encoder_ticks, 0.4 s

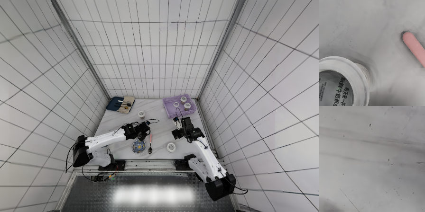R joints 16 52 50 -56 -5 -13, 219 -225 172, 47 24 -85, 49 -87 3, 90. L joints -58 83 65 -54 -19 -18, 209 69 139, 42 -8 -91, -57 -80 -20, 49. Camera -127 -78 901, 64 0 -77, 0 -100 0
2230,2644,2617,1414,1986,1904,90,1384,2990,2782,1430,1832,1846,49

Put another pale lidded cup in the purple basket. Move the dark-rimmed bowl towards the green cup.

2595,2454,2607,1149,2057,2064,90,1576,2859,2742,1182,1795,1680,40
